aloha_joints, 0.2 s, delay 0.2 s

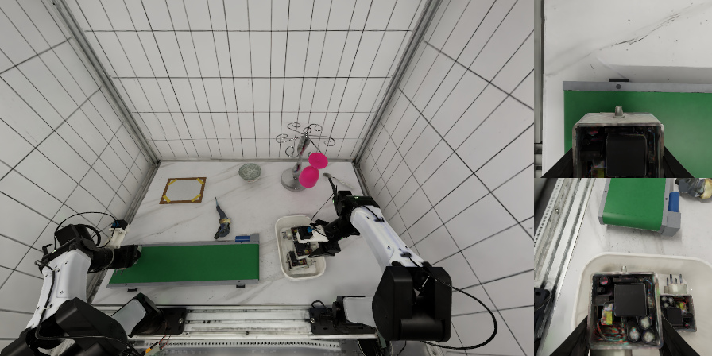R joints -1 81 58 -76 -37 -104, 196 -207 143, -12 61 -78, 98 17 -1, 59. L joints 44 63 41 -53 14 39, 181 423 100, 35 0 -94, 4 -100 1, 59. Camera -54 -65 800, 65 0 -76, 0 -100 0
[0.775, 1.098, 0.712, -0.919, 0.244, 0.683, 0.63, -0.018, 1.409, 1.009, -1.332, -0.652, -1.810, 0.63]

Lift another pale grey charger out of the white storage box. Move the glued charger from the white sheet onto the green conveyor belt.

[0.782, 1.101, 0.678, -0.876, 0.257, 0.691, 0.48, -0.018, 1.409, 1.009, -1.330, -0.652, -1.810, 0.48]
